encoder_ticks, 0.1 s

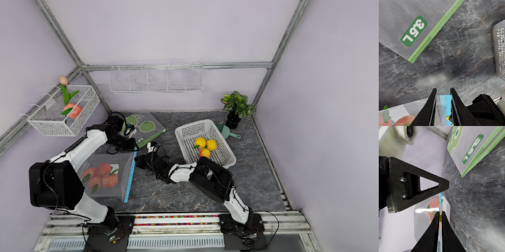R joints 61 124 73 34 -3 72, 282 223 109, 42 86 -29, 15 -39 -91, 7. L joints -2 96 74 -57 16 2, 340 243 113, 17 -30 -94, -12 -95 29, 22. Camera -52 -61 791, 64 -1 -77, -2 -100 0
2745,3458,2877,2435,2010,2868,7,2024,3139,2895,1395,2230,2070,22

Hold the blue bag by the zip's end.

2745,3458,2877,2435,2010,2868,2,2025,3138,2896,1390,2235,2076,17
